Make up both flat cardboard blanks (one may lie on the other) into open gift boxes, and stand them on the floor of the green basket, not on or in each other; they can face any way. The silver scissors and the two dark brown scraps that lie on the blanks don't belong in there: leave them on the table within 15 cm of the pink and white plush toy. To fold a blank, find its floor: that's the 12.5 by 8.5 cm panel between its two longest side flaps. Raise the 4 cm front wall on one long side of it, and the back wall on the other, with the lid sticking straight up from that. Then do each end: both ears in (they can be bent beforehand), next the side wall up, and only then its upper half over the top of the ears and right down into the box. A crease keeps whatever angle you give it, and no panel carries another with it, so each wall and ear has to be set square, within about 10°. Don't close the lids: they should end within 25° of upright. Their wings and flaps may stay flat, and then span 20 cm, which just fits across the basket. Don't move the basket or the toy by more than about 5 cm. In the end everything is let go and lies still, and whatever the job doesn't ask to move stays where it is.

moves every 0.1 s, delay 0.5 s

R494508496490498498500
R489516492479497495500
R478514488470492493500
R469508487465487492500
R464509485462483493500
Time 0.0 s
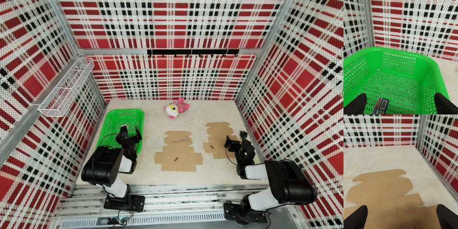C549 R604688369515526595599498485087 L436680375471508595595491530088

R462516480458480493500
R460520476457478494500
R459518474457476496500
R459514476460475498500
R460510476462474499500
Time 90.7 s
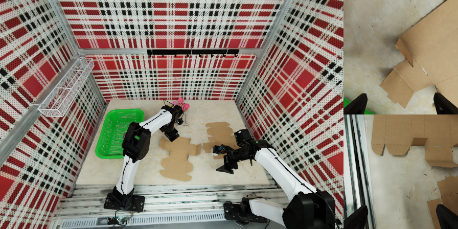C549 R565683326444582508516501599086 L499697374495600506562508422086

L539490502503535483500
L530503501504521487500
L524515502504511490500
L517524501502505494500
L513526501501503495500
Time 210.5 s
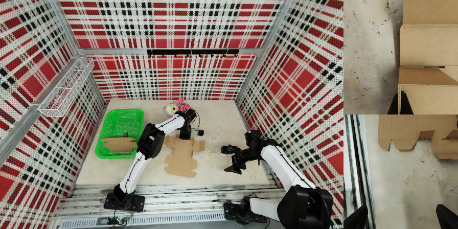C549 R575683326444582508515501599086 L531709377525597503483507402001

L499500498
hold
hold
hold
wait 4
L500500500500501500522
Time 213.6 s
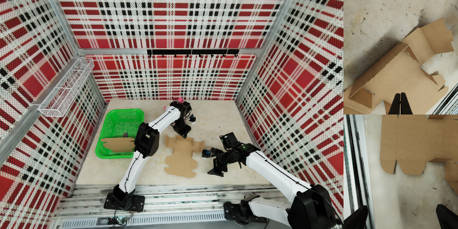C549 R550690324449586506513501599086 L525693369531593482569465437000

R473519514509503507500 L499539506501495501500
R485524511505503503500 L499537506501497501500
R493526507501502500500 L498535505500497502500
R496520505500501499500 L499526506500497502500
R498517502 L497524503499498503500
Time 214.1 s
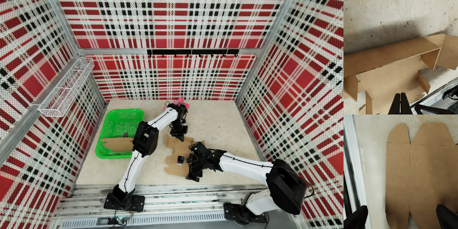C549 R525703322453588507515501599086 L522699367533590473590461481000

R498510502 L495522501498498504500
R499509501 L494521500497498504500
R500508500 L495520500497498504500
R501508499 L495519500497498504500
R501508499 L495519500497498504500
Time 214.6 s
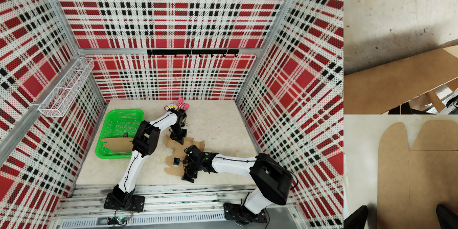C549 R521712323453588508517500599086 L523707367534590474590461482000

R502508499 L494519500497498504500
R502508499 L494519500497498504500
R503508498 L495516500498498504500
R504508497499501497500 L496510501499499503500
R505508497498500497500 L497504501
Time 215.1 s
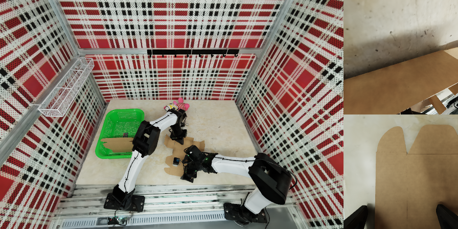C549 R520712324452587510517499599086 L523708367535590475590460482000

R505507496498500496500 L497504501
R505507496498500496500 L498504501
R505507496498500496500 L498504501
R506507496498500496500 L498504501
R505507496498500496500 L498504501
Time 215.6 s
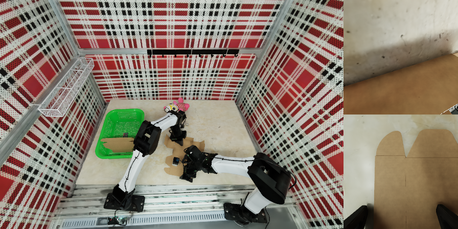C549 R519712324450586510517498598086 L522711366534590473591461484000

R505507496498500496500 L498504500
R505507496498500496500 L498504500
R506507496498500496500 L498503501
R505507496498500496500 L498503500
R505507496498500496500 L498503501
R505507496498500496500 L498503501
R506507496498500496500 L498503500
R503505500498500496492 L498506501
R501504505498499496492 L498508500
R501503504498499496491 L498508500
R503503502499499496495 L498508501
R505504501498500497493 L498508500
R506504503498501497495 L498508500
R506504502494501497492 L498508500
R505504500491501498494 L498508500
R506502497483501499492 L498508500
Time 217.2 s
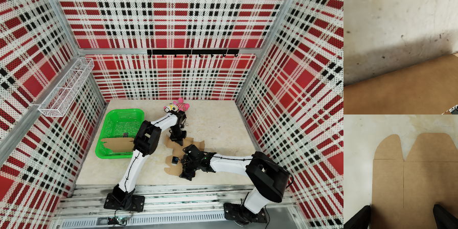C549 R518712325450586510516498599077 L522712366533590472591461484000

R507501495477501500495 L498508500
R507498493469501501492 L498508500
R508496492463500502494 L498508500
R508494494460500503492 L498508500
R507492496459500504495 L498508500
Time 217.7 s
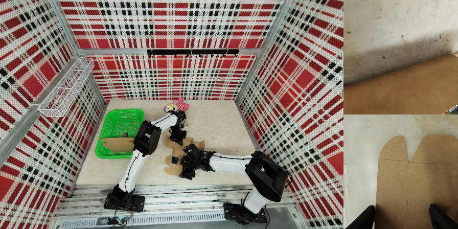C549 R518711324449586504514503599067 L522712366533590473591461484000

R506495499472501502495 L498508500
R505497502485501500500 L498508500
R505494505511502495519 L498508500
R504489511530504492520 L498508500
R505492515547506489506 L498508500
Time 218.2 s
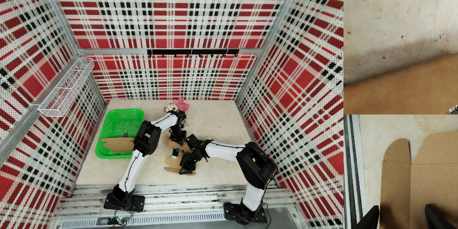C549 R517709325444578472513542590056 L522712367534590473591461484000

R504494525557508488495 L498508500
R500492526556507491489 L498508500
R498488525553506494492 L498508500
R497488519539503498483 L498508500
R497488512526501500487 L498508500
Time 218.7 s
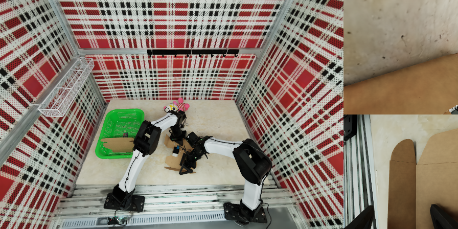C549 R518707323443576469514546588070 L522712367534590473591461484000

R496486513516502502460 L498508500
R498487513511502502460 L498508500
R498487512508502502470 L498508500
R498489506504500502490 L498508500
R497491500 L498508500
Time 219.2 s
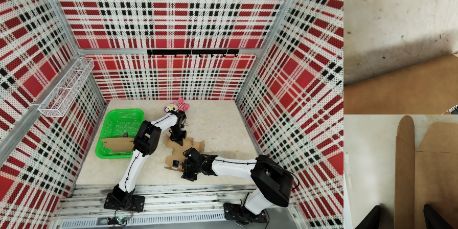C549 R521712321455588513515493599050 L522712367534590473591461484000

R497491500 L498508500
R498491500 L498508500
R499492501489499503500 L498508500
R500494503478499504500 L498508500
R498494501479499504500 L498508500
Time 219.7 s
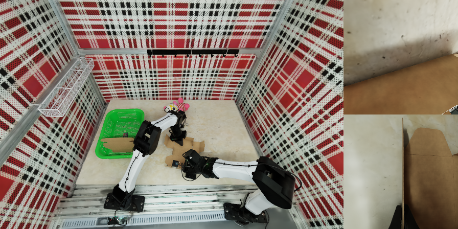C549 R521711325456586525517481597001 L522712366534590472591461484000

R497498500486499503500 L498508500
R497499499494499502500 L498508500
R497500500496500501500 L498508500
R497500500496500501500 L498508500
R497500500496500501500 L498508500
R497500500497500501500 L498508500
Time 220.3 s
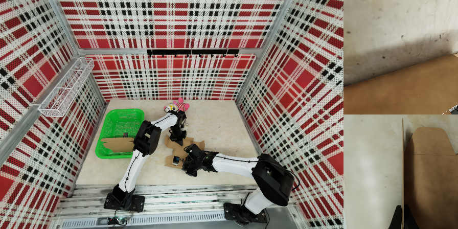C549 R521709325453588511517496598001 L522712366534590472591461485000

R497500500 L498508500
R498500501 L498508500
R498499501 L498508500
L498508500
L498508500
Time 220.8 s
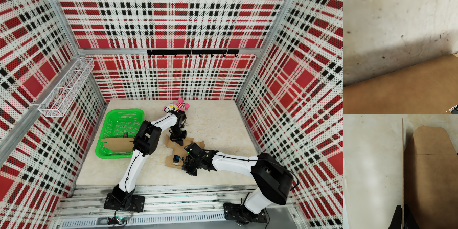C549 R521709325453588508517500599001 L522712366534590472591461485000

L498508500
R500491498 L498508500
R502483495501501499500 L498508500
R503471495501500499500 L498508501
R505460495500499499500 L498508501
R506456498 L498508501
R507457498498497499500 L498508501
R509462501497496499500 L498508501
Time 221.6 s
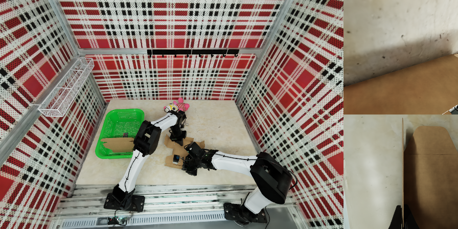C549 R521709325453588507517502598001 L522712366534590472591461485000

R509464503496496499500 L499508501
R509465507496495499500 L499508502
R509467509495495499500 L499508502
R508470512494495500500 L499508502
R508472513494494500500 L499508503
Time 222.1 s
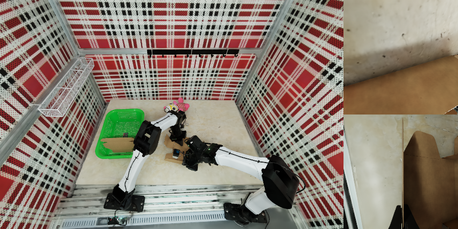C549 R520696329453588509519500598001 L522712366533590472591461485000

R509474516495494501500 L499508503
R509474520497494501500 L499508503
R509476525498494502500 L498509503
R508477530500495502500 L498509503
R507482534502495503500 L498509503
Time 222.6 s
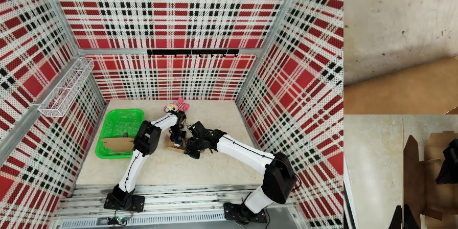C549 R522683340454588510520499598001 L522711366534590471591461485000

R507488536504496503500 L498509503
R505488528506497504500 L497509503
R502487520508499503500 L497509502
R499491505507499502500 L497509502
R498496496506499501500 L497509502
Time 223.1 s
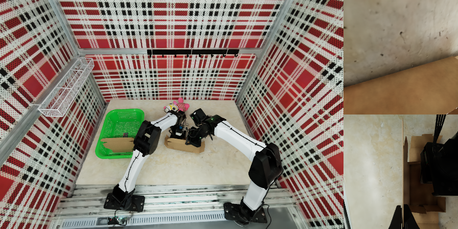C549 R525679352454589504518505598001 L522711366534589471591460485000

R499496497506500501500 L497509502
R499495498506500501500 L497509502
R499495499505500501500 L497508502
R499495500504500500500 L497508502
R499495500504499500500 L497508502
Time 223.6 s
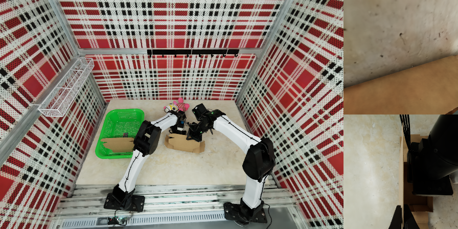C549 R526679359453588503518506598001 L522711366535589471591460485000

R498495500504499500500 L497508502
R499495500504499500500 L497508502
R499495501503499500500 L497508502
R499495501 L497508502
R499496502 L497508502
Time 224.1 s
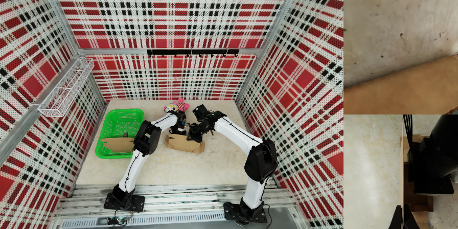C549 R527679358453588504518505598001 L522711366534589471591460485000

R499496502 L497508502
R499496502 L497508502
R499496502 L497508502
R500498501 L497508502
R500500500 L497508502
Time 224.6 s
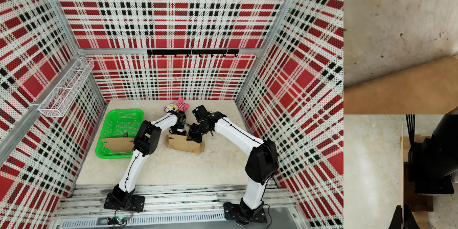C549 R527679358453588506518503598001 L522711366534589471591460485000

R500500500502500501522 L497508502
R500500500501500501522 L497508502
R500501500501500501516 L497508502
R504507498 L497508502
R506511497496501498500 L497508502
R506512496495501498500 L497508502
R513495491495500499500 L497508502
R519478487495499499500 L497508502
R525473488495501499500 L497508502
R529468494496503499500 L497508502
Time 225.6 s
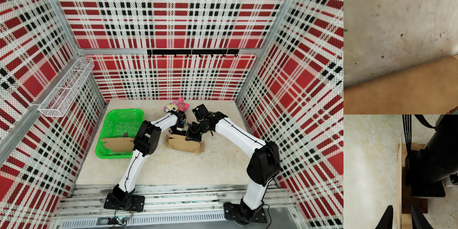C549 R525676359451586510517498599022 L522712366534589471591461485000

R529480498491514496500 L497508502
R529493500484523494500 L497508502
R532503500478536491500 L497508502
R536506501474546489500 L497508502
R539511504472553487540 L497508502
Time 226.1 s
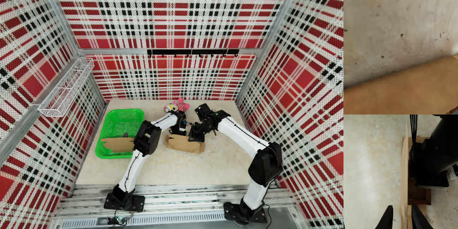C549 R530673356453588507517502599022 L522712366534589471591461485000

R540514506472557487540 L497508502
R539519506474558486527 L497508502
R538521506476559486507 L497508502
R532525508480558486500 L497508502
R527529510483557486500 L497508502
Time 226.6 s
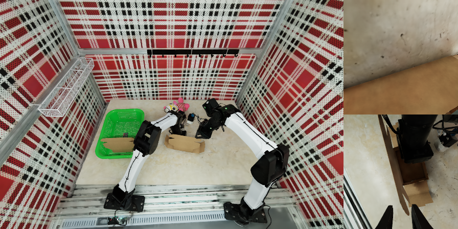C549 R540667357460591507548514587031 L522712366534589471591461485000

R519533510486553487500 L497508502
R514535511488550488500 L497508502
R508535511492538490500 L497508502
R504537512494527492500 L497508502
R499544512496516494500 L497508502
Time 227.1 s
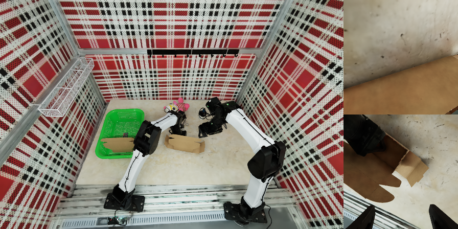C549 R551672360477597504592520534067 L522712366534589471591461485000

R496550512498508496500 L497508502
R498546508497504496500 L497508502
R500538505497502497500 L497508502
R501524505498502497500 L497508502
R502517502498502497500 L497508502
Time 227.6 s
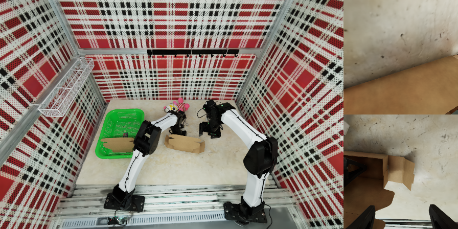C549 R554680363487599503598513487067 L522712366534589471591461485000

R503514501497502497500 L498508502
R504514499497502497500 L497508502
R504514498496502497500 L497508502
R504514498496501497500 L497508502
R504512498496501497500 L497508502
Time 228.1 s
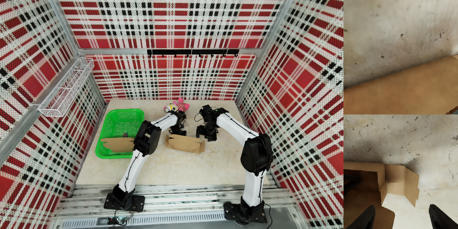C549 R552691365488599503598513484067 L522712366534589471591461485000

R504509499497501497500 L497508502
R503503499 L497508502
R502500499 L497508502
R501498499 L497508502
R501498500 L497508502
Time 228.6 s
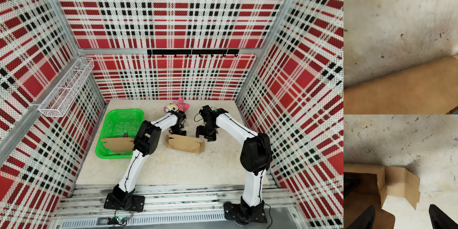C549 R552693366488599502598512483067 L522712366534589471591461485000

R500498500 L497508502
R499498501 L497508502
R499498501 L497508502
R499498501 L497508502
R499498502 L497508502
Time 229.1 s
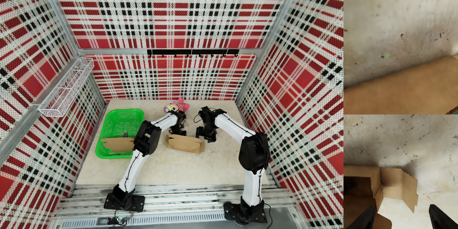C549 R553695365491600500598509482067 L522712366534589471591461485000

R499498502 L497508502
R499498502 L497508502
L497508502
L498508502
L497508502
L497508502
R500510500502500498491 L497508502
R501520500503500496491 L497508502
R500536498502500496495 L497508502
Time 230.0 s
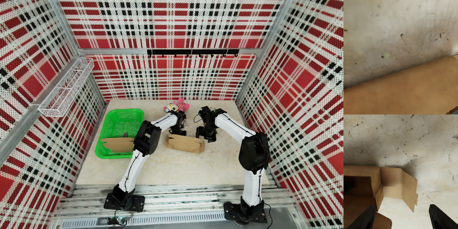C549 R553694365491600500598509482067 L522712366534589471591460485000

R499547496 L497508502
R497541500501500501500 L497508502
R496532503502500504500 L497508502
R494515504504499511482 L497508502
R493502502505498517482 L497508502
R495495500504499516472 L497508502
R497486502504500513481 L497508502
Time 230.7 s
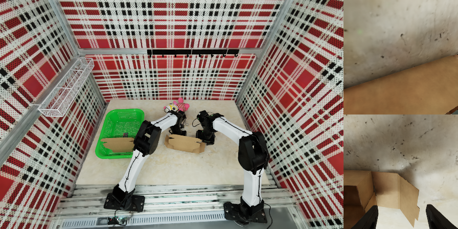C549 R553703364494600500598506482060 L522712366534589471591461485000

R494480504505500509475 L497508502
R493481502504499506484 L497508502
R495484500503499503485 L497508502
R496486499503499502494 L497508502
R500486497501500498500 L497508502
